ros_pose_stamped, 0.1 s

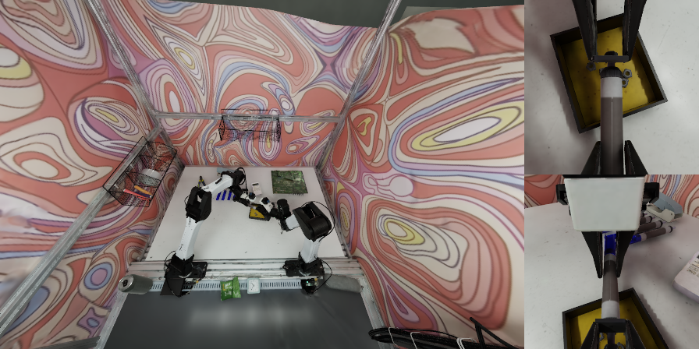R 319 -67 73, 46 83 -33, 87 -49 -2, 24. L 359 8 59, -28 -50 -82, -88 48 1, 18. Camera -135 -55 921, 66 -3 -75, -2 -100 3
right_pose: {position: {x: 0.3191, y: -0.0668, z: 0.0731}, orientation: {x: -0.707, y: -0.404, z: -0.497, w: 0.300}}
right_gripper: {position: 0.0237}
left_pose: {position: {x: 0.3590, y: 0.0084, z: 0.0589}, orientation: {x: 0.490, y: -0.819, z: 0.148, w: 0.260}}
left_gripper: {position: 0.0184}

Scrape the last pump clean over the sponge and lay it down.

right_pose: {position: {x: 0.3172, y: -0.0698, z: 0.0688}, orientation: {x: -0.705, y: -0.404, z: -0.498, w: 0.304}}
right_gripper: {position: 0.0000}
left_pose: {position: {x: 0.3590, y: 0.0084, z: 0.0587}, orientation: {x: 0.490, y: -0.819, z: 0.148, w: 0.260}}
left_gripper: {position: 0.0000}
